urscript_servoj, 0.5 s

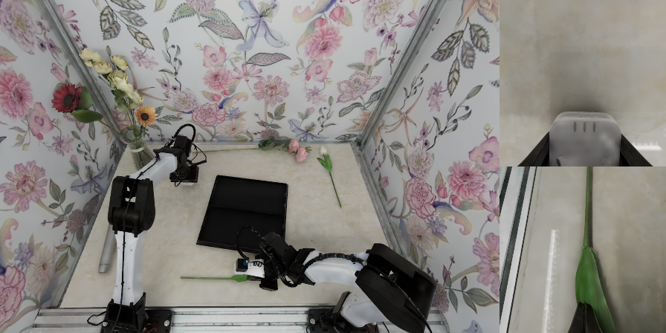R joints 52 83 25 1 -26 -31, 125 -31 23, -2 65 -76, 100 0 -3, 1. L joints -10 134 108 -45 -4 -8, 518 229 32, 32 2 -95, -1 -100 -2, 60. Camera -104 -22 883, 63 -1 -78, -1 -100 1
servoj([0.9010, 1.4564, 0.4437, 0.0143, -0.4467, -0.5324]) # right
rq_move(252) # right
servoj([-0.1704, 2.3378, 1.8767, -0.7848, -0.0643, -0.1456]) # left
rq_move(94) # left

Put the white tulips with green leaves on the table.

servoj([0.9039, 1.4651, 0.4219, 0.0629, -0.4276, -0.5305]) # right
rq_move(255) # right
servoj([-0.1707, 2.3531, 1.8295, -0.7234, -0.0557, -0.1463]) # left
rq_move(106) # left
